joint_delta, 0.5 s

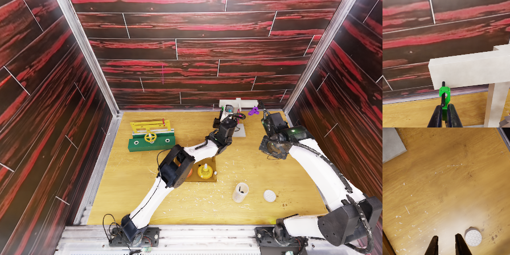R joints 15 79 76 -69 17 41, 292 -277 214, 37 -21 -90, -49 -87 0, 20. L joints -47 143 112 26 -45 4, 541 -99 193, 100 -3 -5, -4 -99 -13, 4. Camera -124 62 885, 63 0 -77, 0 -100 -1

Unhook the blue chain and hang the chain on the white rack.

R500500500500500500501 L501499492496498499496
